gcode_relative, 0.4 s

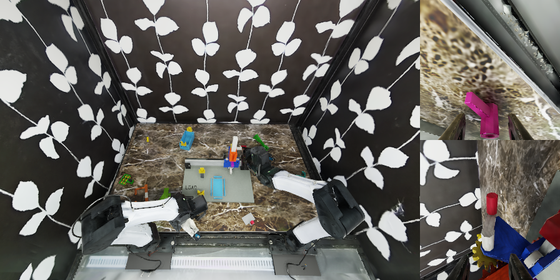R 394 -118 151, 85 25 -47, -48 1 -87, 39. L 96 190 25, 14 15 -98, -73 68 0, 43. Camera -124 59 883, 63 0 -77, 1 -100 1

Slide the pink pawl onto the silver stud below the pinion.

T1 G91 G1 X0.0 Y0.0 Z0.0 A0.0 B0.0 C0.0 S39.5
T2 G91 G1 X0.0 Y0.0 Z0.0 A0.0 B0.0 C0.0 S0.0
